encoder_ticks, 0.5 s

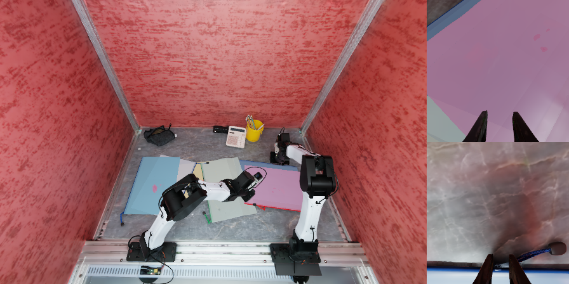R joints -2 122 84 -32 1 5, 466 -323 16, 32 -4 -95, -12 -99 1, 15. L joints -58 124 74 4 0 0, 285 -152 27, 37 -59 -72, -85 -53 0, 26. Camera -120 52 904, 64 0 -77, 1 -100 1
2028,3440,3002,1680,2059,2109,15,1390,3456,2893,2089,2046,2044,26

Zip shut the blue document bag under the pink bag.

2070,3438,3009,1684,2073,2147,0,1389,3461,2889,2067,2044,2043,26
